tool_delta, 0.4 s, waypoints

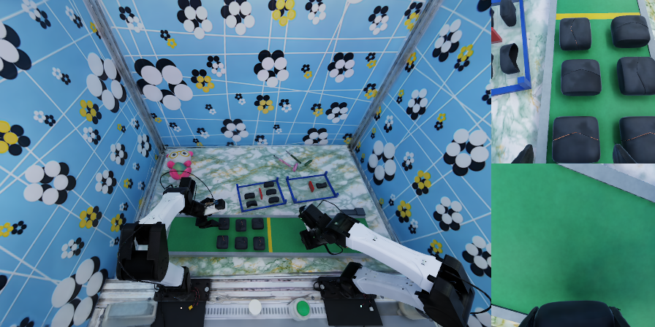R 248 811 275, -5 97 23, 95 -3 32, 52. L -117 786 353, 71 71 1, 0 1 -100, 63. Camera 893, -1 77 63, 100 1 0

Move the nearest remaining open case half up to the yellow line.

R526451496517508456486 L500500500500500500499
